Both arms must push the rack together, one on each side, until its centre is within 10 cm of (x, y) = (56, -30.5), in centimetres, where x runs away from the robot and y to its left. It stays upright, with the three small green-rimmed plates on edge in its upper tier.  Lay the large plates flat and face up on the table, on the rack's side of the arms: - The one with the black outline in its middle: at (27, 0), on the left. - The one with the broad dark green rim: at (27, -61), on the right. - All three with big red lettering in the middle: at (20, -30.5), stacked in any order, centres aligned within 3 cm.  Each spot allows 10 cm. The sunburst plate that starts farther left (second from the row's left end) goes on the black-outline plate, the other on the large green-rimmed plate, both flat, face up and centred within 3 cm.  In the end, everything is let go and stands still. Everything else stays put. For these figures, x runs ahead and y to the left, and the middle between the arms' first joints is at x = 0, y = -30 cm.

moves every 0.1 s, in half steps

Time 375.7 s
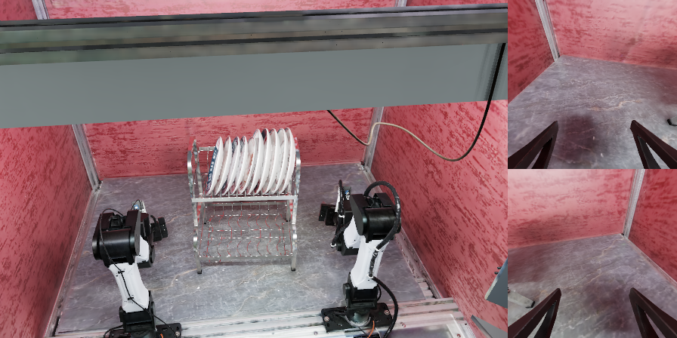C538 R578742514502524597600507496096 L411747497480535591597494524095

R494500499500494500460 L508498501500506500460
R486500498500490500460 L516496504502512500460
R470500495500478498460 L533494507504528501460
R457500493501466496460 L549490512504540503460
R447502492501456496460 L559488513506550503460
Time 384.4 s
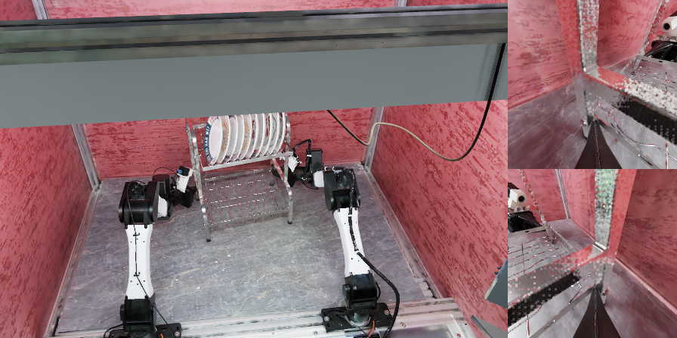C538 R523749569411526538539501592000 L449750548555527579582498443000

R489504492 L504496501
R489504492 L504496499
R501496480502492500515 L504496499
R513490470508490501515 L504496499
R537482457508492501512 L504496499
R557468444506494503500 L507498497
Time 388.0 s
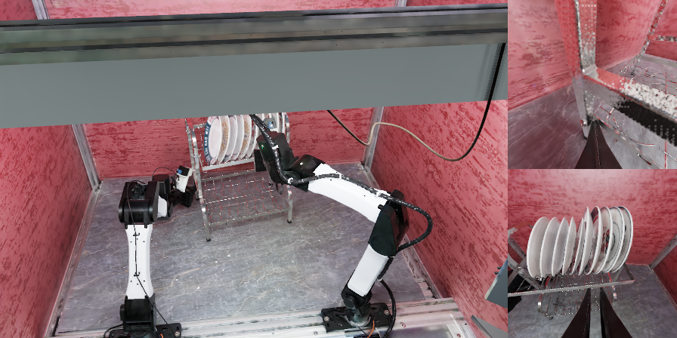C538 R512670500487527595599496515014 L449750548555527579583499444000

R498444510508544503500 L504500499
R515460519506540503500 L504498499
R524466518506532503500 L504498499
R535478524504526503500 L504500499
R544486529502522502500 L504500499
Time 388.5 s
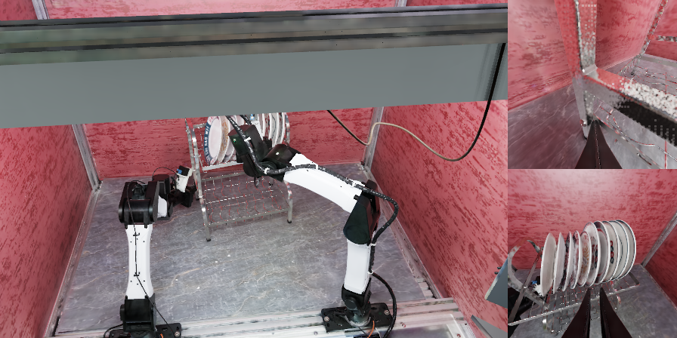C538 R504664502500524597600496501014 L449750548555527579583499444000

R549490534502520502500 L504500499
R547490534502518502500 L504500499
R551490534502518502500 L504500499
R549488534501518504500 L504498499
R547486534501516504500 L504498499
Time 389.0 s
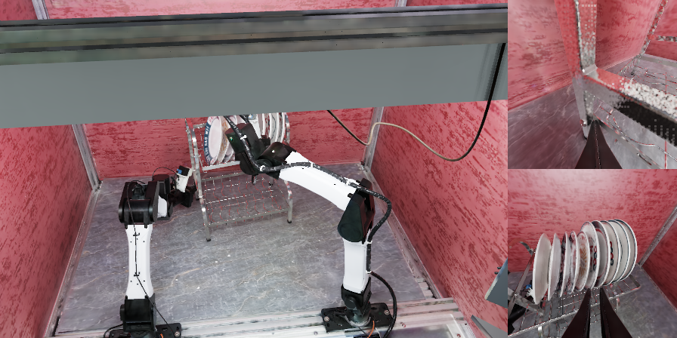C538 R505665505504524597600495497014 L449750548555527579583499444000

R547486534501516504500 L504500499
R548488528501516504500 L504500499
R547488521501514504500 L504498499
R546486517501512504500 L504500499
R546484517501512504500 L504500499
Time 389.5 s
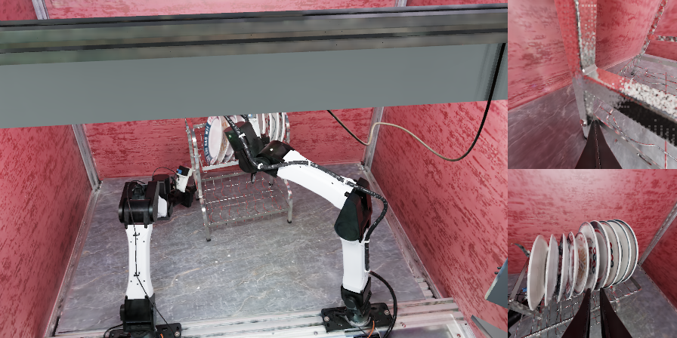C538 R505666507506524597600494495014 L449750548555527579583499444000

R546484517503512505500 L504498499
R546486517503512505500 L504498499
R541488512501510504500 L504500499
R528488502501506504500 L504500499
R517488497 L504498499
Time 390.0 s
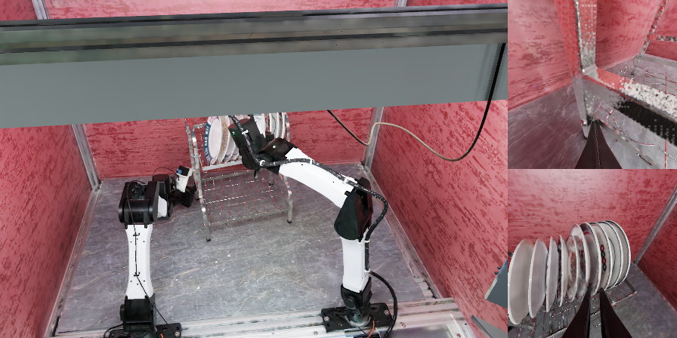C538 R509665510511524596599495490014 L449750548555527579583499444000

R511488494 L504498499
R509490493 L504500499
R507494497 L504500499
L504498499
R498506502 L504498499
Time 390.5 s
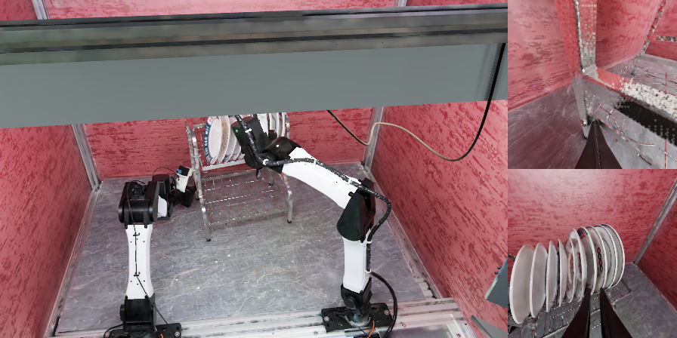C538 R511663509510523597599497490014 L449750548555527579583499444000

R498506502 L504500499
R498506502 L504500499
R498506502 L504500499
R498506502 L504498499
R496506501 L504500499
R498504502 L504500499
R498502502 L504498499
R498504502 L504498499
R498504502 L504500499
R498502502 L504498499
L504500499
L504500499
R499504506 L504500499
R500508512500502498500 L504500499
R498508512 L504500499
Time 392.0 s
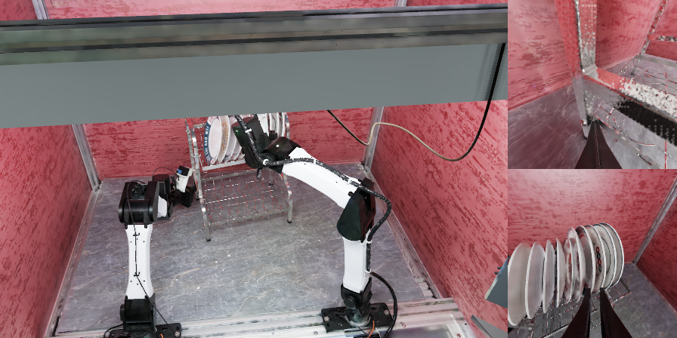C538 R512664510512524596599497489014 L449750548555527579583499444000

R496510516498502498500 L504498499
R495512517 L504500499
R495512517498502498500 L504500499
R496508516500502498500 L504500499
R494506515500502498500 L504498499
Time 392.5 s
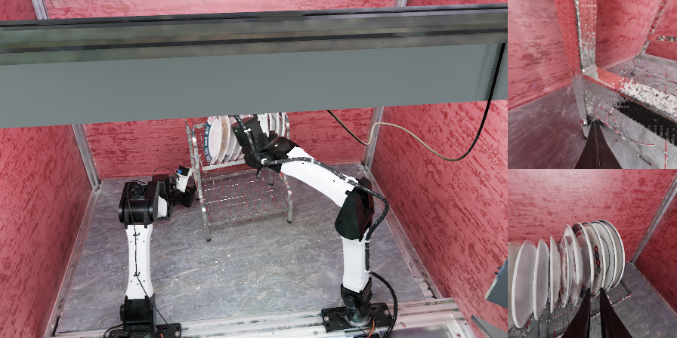C538 R512666512514525596599495487014 L449750548555527579583499444000

R494506515 L504498499
R493504517500502500500 L504498499
R495500519500504500500 L504498499
R495496517 L504498499
R495496517 L504500499
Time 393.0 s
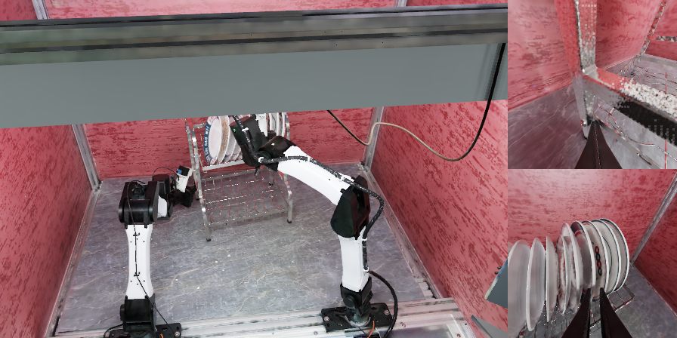C538 R512668515516525595599494485014 L449750548555527579583499444000

R498500516502502500500 L504500499
R498498516 L504498499
R495498517502502500500 L504498499
R493498519502504500500 L504500499
R491498519 L504500499
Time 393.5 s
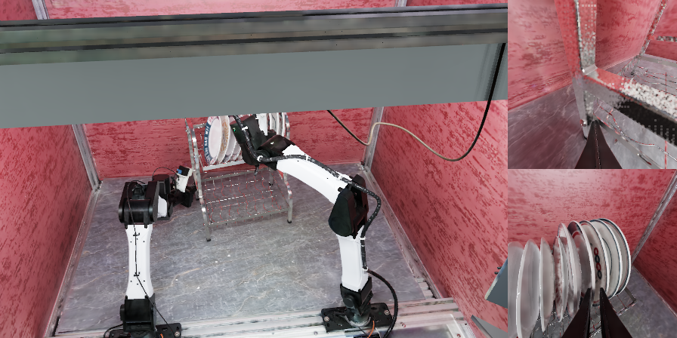C538 R512668518518525595598494483014 L449750548555527579583499444000

R495500519
R499498518502504500500 L504500499
R500494516 L504500499
R499494518 L504498499
R499496518502504502500 L504500499
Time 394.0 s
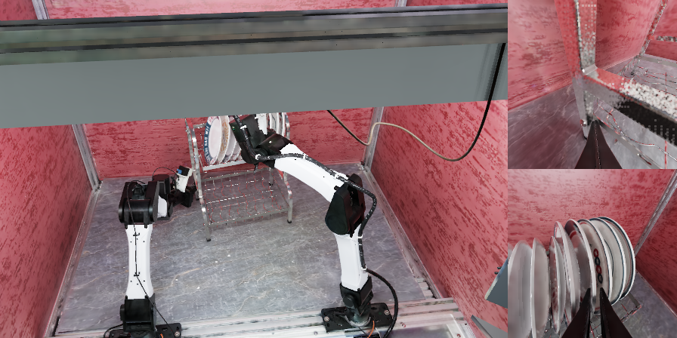C538 R513670521520525595598493481014 L449750548555527579583499444000

R497494518 L504500499
R496494514 L504500499
R495498505 L504498499
R495496503
R496496501 L504500499
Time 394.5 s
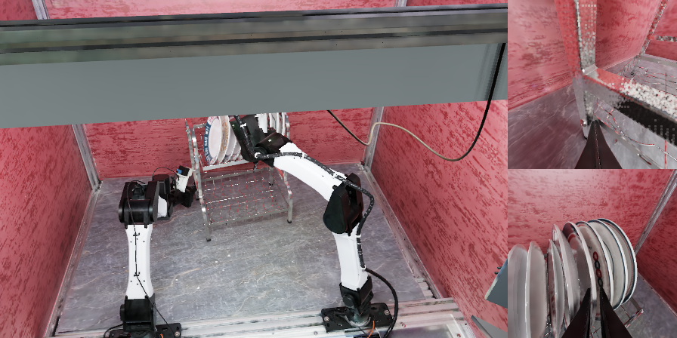C538 R513669522521525594598494480014 L449750548555527579583499444000

R496496501 L504500499
R496498501 L504500499
L504500499
L504500499
L504498499
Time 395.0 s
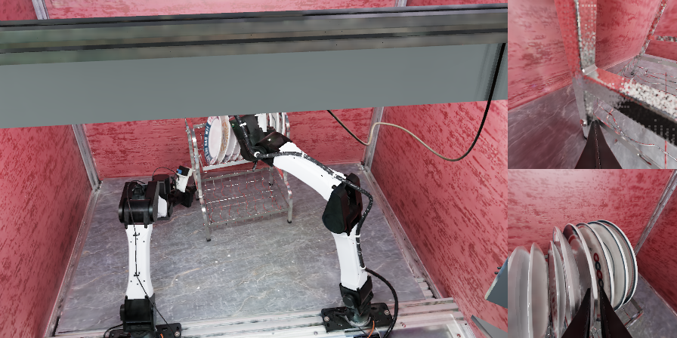C538 R513669523521525595598494479014 L449750548555527579583499444000

L504498499
R500496502502500500486 L499490482506504501515
R502492502504500501486 L495480465510508502515
R506480501508502499495 L483476441508506501512
R508470499510502502495 L471468425
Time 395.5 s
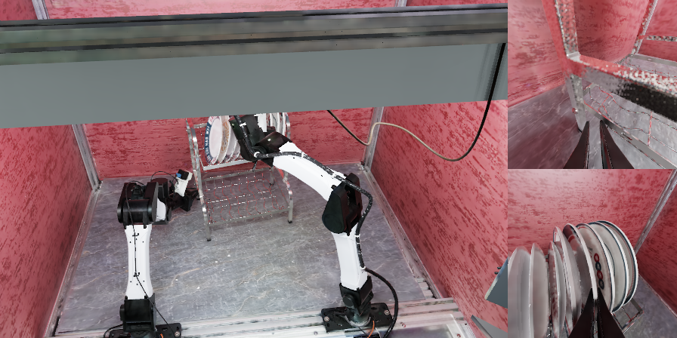C538 R513668523522524594598493479006 L450751542560525576579498439014

R510464500512504502495 L460462431504494503500
R517444495517506505495 L447456435502482502500
R524422491525508508495 L439462434497472504500
R528414488527510510495 L432472441491468503500
R536400479530510515495 L436470444491466505500
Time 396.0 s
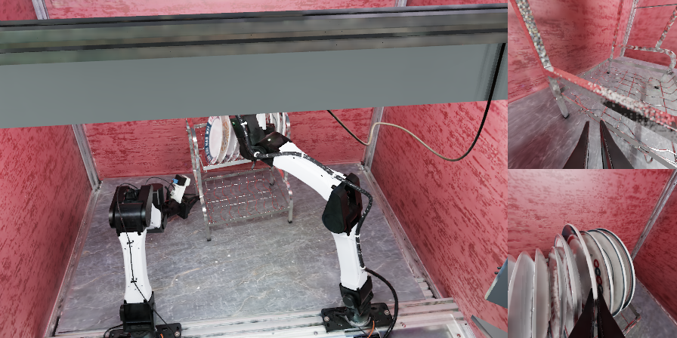C538 R513666524523520595597491478006 L452743526564523574576498435014

R541390470532510517495 L442472443489464504500
R547380461531508519495 L445480435485462504500
R553380445529502519495 L450480434483464503500
R557386434527498520495 L450484434483464503500
R554394427525492520495 L454488430481464503500
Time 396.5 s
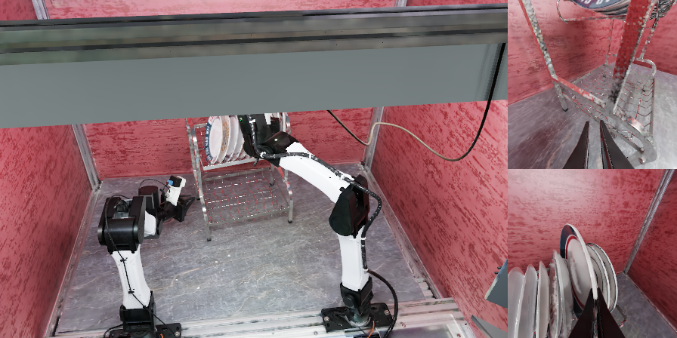C538 R517656519523513597597493478006 L451731510559522577580498439014

R561408416519488519495 L458492431481464503500
R569420405516484517495 L460494433481466503500
R570432401510482514495 L457500439481466503500
R575444404508476511495 L458502445479464505500
R573458410505472507495 L460504447479464505500
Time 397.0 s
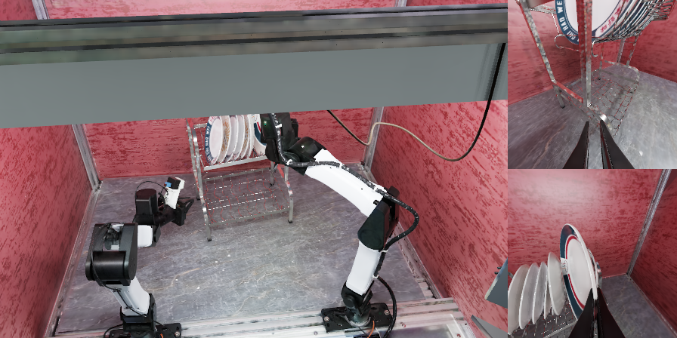C538 R526648504510510599600499490006 L453720497557521580582499442014

R560474424504470503495 L458512455479466505500
R559486430500462500495 L458510459481464505500
R556500436498454502495 L462506460481464505500
R560512438495446503495 L467502467483464505500
R560512438497442508495 L465500474485464506500
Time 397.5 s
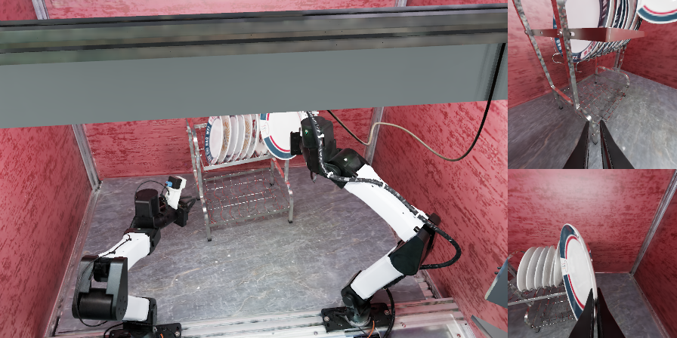C538 R542650492490515598599498510006 L457710486555519581583500444014

R536504449498448510495 L457514491483464505500
R527508454496454514495 L455516503485464506500
R523512459493456517495 L456506509487466504500
R533522458491458519495 L462496510491468505500
R524512459495464517495 L460494512493468505500
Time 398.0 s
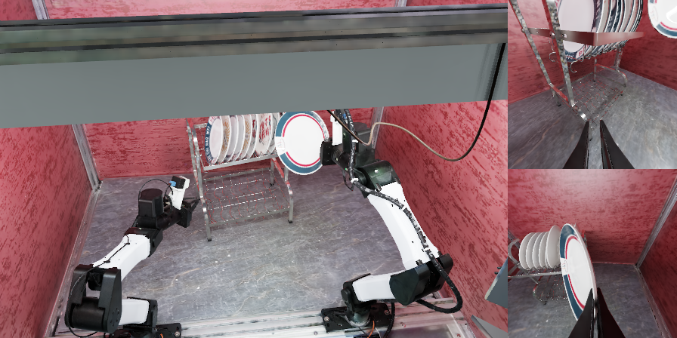C538 R558658488478525594597506521006 L459709484553523582584498446014

R514510460493468517495 L460494512495468505500
R509512467491472517495 L461496514495468505500
R524524475487480516495 L463494515495468505500
R512512477494482513495 L459496516495468505500
R505520479492482513495 L459494516493466505500
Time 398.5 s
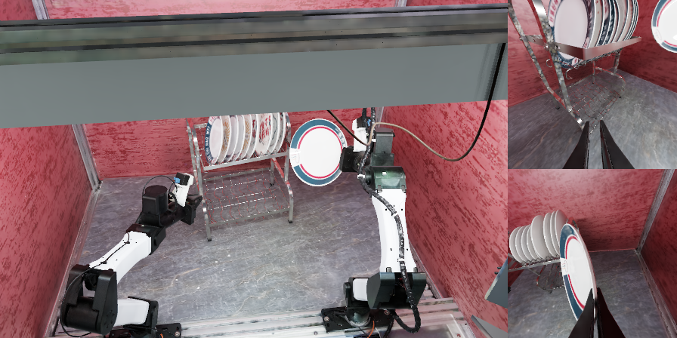C538 R569665485475536590596518520006 L462705484552522582584499446014

R507528483488484512495 L461492516493466505500
R516532488488488512495 L461492514493468505500
R522542489484490514495 L461492516493466505500
R518548489483488516495 L461494516493466507500
R512542488486488514495 L461496516493466507500
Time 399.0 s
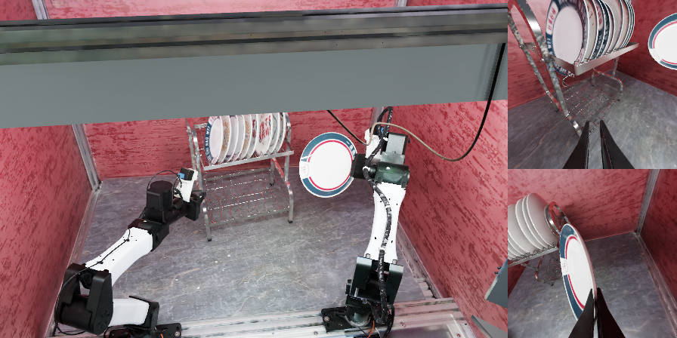C538 R579676484476550583595529510006 L466700483552522583585499447014

R508546487487488516495 L462494521493464507500
R506548487489488519495 L462494522491462507500
R506546487491490519495 L462496522491462507500
R506552489491490521495 L468486525493462507500
R504554488490492523495 L475480529493460507500
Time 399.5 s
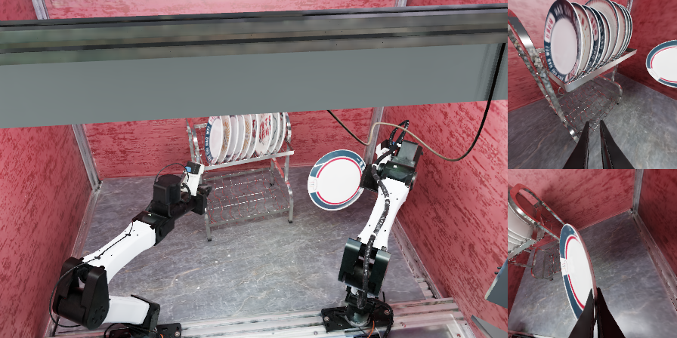C538 R587690482475560576592539499006 L471695484549523584586499450014

R503554490492492523495 L481476529495460507500
R503554494494494523495 L487470532495458505500
R504552499498494524495 L489468535495458507500
R506552501502496525495 L494462538497458508500
R502554502504498527495 L496462540497458508500
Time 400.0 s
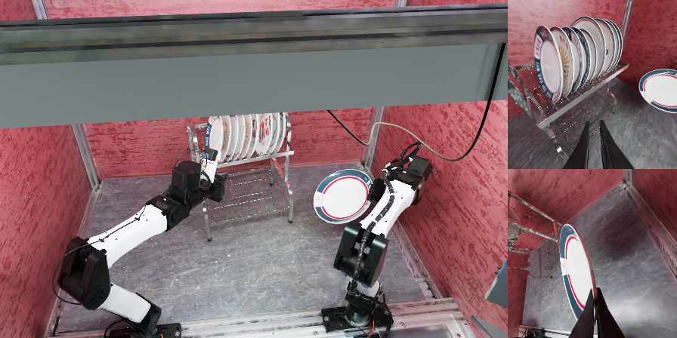C538 R593706480472568568586550486006 L484684487547522586588500452014

R495552505506500529495 L496464540497460508500
R491548509507502531495 L496464542497460508500
R486524512512500526495 L476480537497462508500
R484524514514502526495 L478480537497462508500
R480530513516502529495 L484478538497464508500
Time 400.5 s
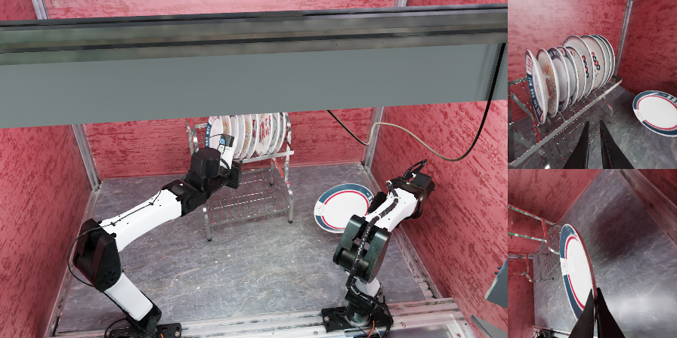C538 R595720480468569565578558477006 L495675490544520587589500455014

R478544511513504532495 L502468541499468506500
R478532511514504528495 L488478537499468506500
R474532512514504528495 L483484544499468506500
R468538511516504531495 L484482552499466506500
R462552508513504534495 L493476558499466506500
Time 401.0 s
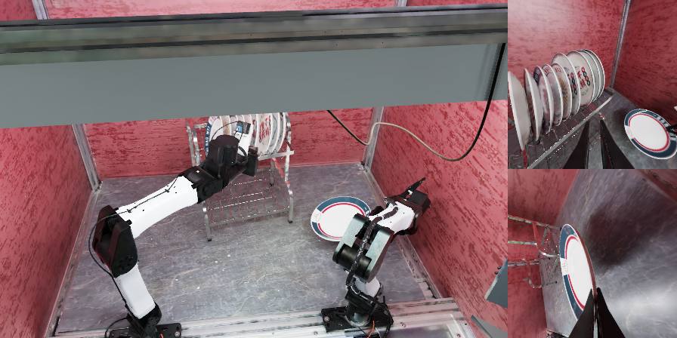C538 R594734478464567565567567468006 L507667495544517588589499455014

R464532509516502531495 L482488550499468506500
R466528511516500529495 L467504556497466508500
R466530511516500527495 L457516566495466509500
R461542506514500528495 L458518574495464507500
R463536504514498526495 L455522572495466509500
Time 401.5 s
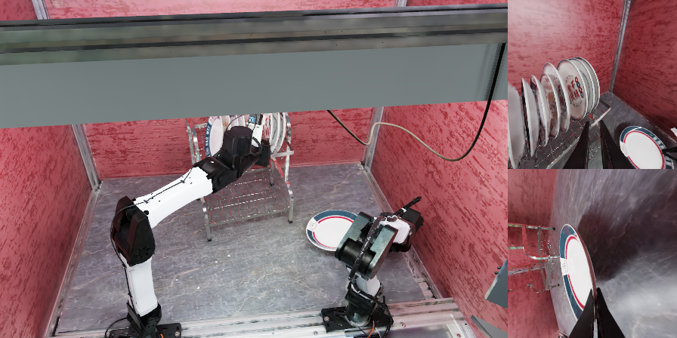C538 R590749476460566564555573459006 L514664501543516589590499456014

R468522509517496521495 L443522556495466509500
R472510514520494515495 L437514543497468508500
R474504514520492513495 L434508532497468508500
R472500512518490513495 L435508530497470506500
R472496510518490513495 L433508530497470506500
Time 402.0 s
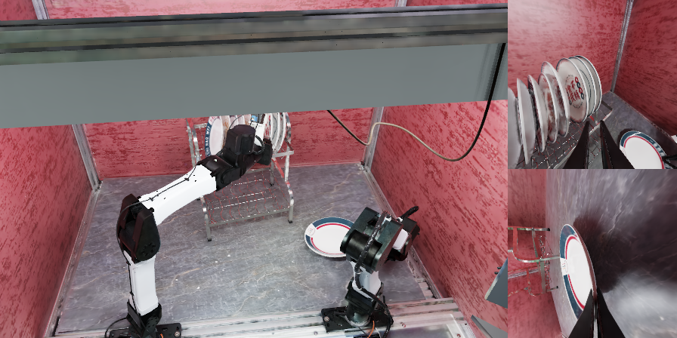C538 R590756476459565564551574457006 L514665504542517589591500458014

R470494508518490513495 L435512530497470508500
R469494505518490513495 L441510525497472506500
R469494505516490513495 L455506515499476506500
R469494505516490513495 L469502507499482504500
R470490508516490513495 L479498505502488502500
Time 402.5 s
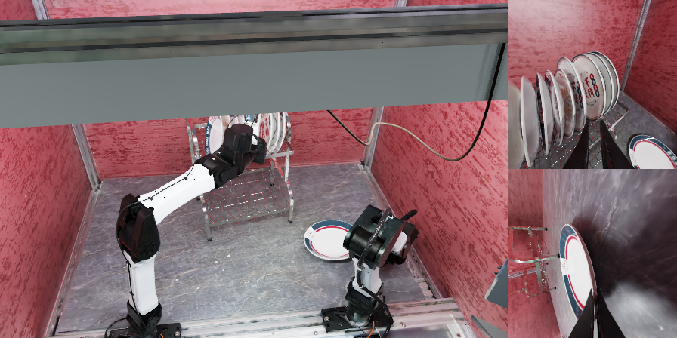C538 R589760476459565564551575457006 L508667507531520593595502468014

R471484506516490513495 L486496502502494500500
R471480506516490513495 L494496501
R471480506516490513495 L496496499
R471480504516490513495 L498496498
R471480504516490513495 L500496498
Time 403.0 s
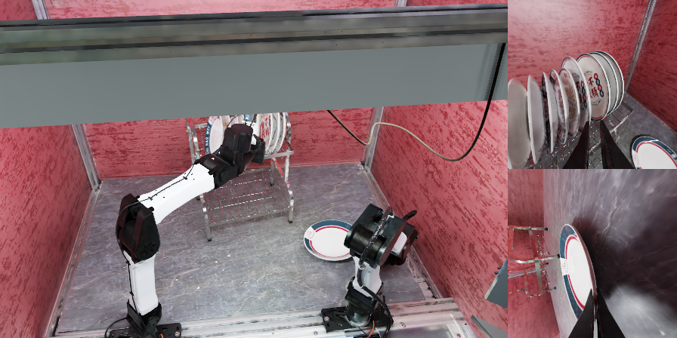C538 R589760476458564565551576459006 L507667508529519594595503470014

R471480504514492512495 L500496498
R479478505513492510495 L502496498
R485480506511494508495
R493484505509496505495
R497488504506498503495
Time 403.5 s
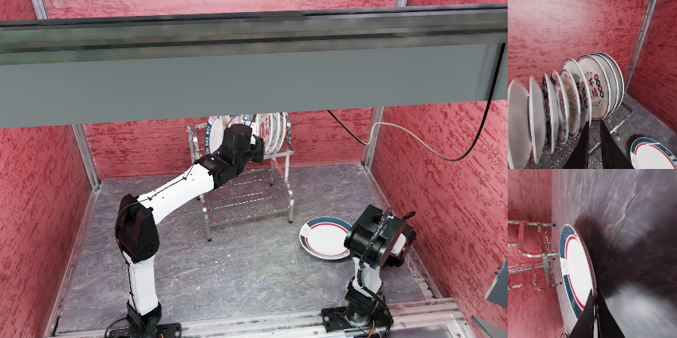C538 R586758477453558567548580464006 L506667508529519594595502470014

R500494502
R502496502
hold
hold
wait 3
R502502500 L501504504498498502508
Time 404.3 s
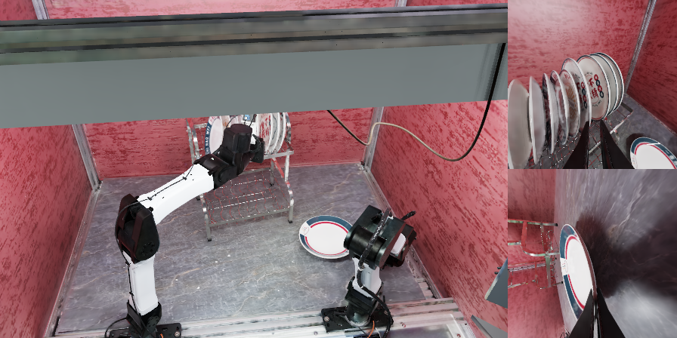C538 R585757477452557567548581466006 L506667508529519594595502470016

R502504500 L502506510498498502508
R502506500 L502508510
R502506500 L504510515
R502508500 L507512521
R502510500 L507514521
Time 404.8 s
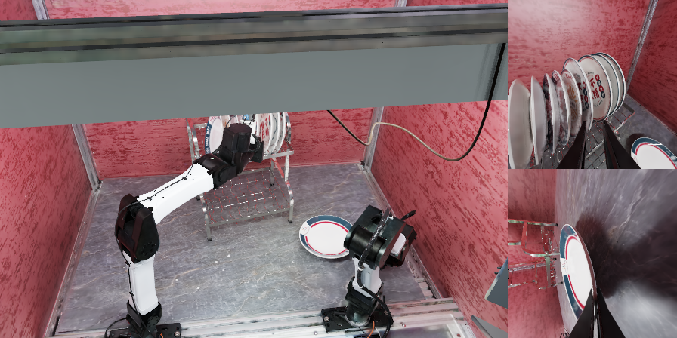C538 R586757477453557567548581466006 L506667508529519594596502471022

R502512498 L510516524498498502500
R500514498 L514516526498498502500
R501512496 L514512524
R499514496 L512510526498496502500
R499514496 L510508526
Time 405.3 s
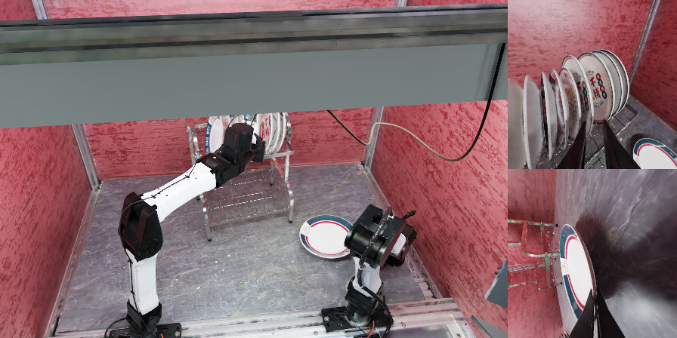C538 R586758478453557568549581467006 L507668511528519594596502471022

R499516496 L508506526
R497516493 L506514525
R497518493 L508516528498496502500
R497516493 L508516526
R497518493 L510514526
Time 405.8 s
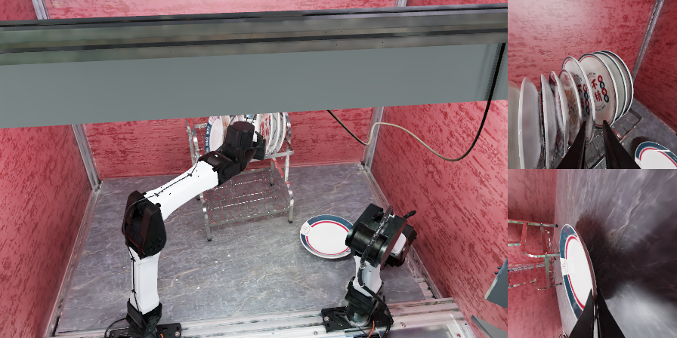C538 R586758478453556568549581467006 L507669514526520594596502473022

R495520491 L510512528
R495518491 L510508526
R495520491 L512510526500496500500
R495518493 L512512526
R495518491 L512512526
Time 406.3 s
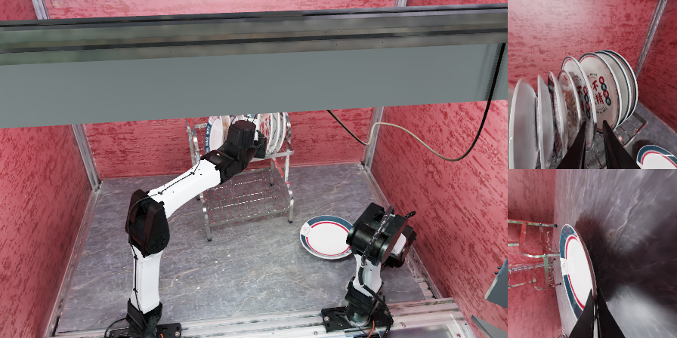C538 R586759478453556568549581467006 L507670517525520595596502474022

R495518491 L512510526
R495520491 L512508528
R495520491 L512506526
R495522491 L511508522
R495524491 L510510516
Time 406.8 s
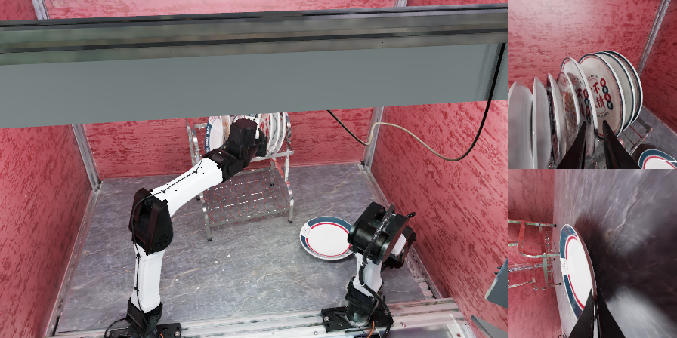C538 R586760478453556568549581467006 L508670519524519595597502475022

R495528491 L510510514
R495530491 L510510514
R497528493 L508510511
R497528493 L503506507
R497526493
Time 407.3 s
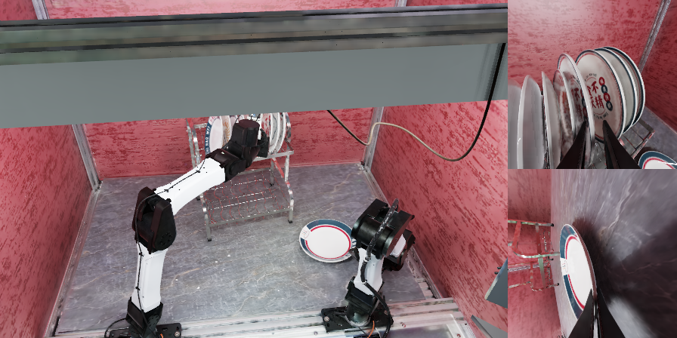C538 R586763478453557567549581466006 L509672521524520595597503475022

R497528493 L500496500
R497528493
R497532491
R500530490494502497495
R500528488492502497495
